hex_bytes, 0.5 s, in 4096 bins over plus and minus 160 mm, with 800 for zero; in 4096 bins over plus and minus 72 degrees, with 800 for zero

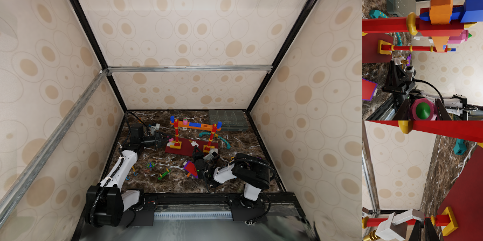R 100 769 413, -11 14 98, 16 98 -12, 3. L -64 634 402, 94 21 28, 22 -98 1, 27. Camera 897, 0 76 65, 100 0 0

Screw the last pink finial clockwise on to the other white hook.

92B7D38C49058ABB40FFF8088068007FD8047FBDB3
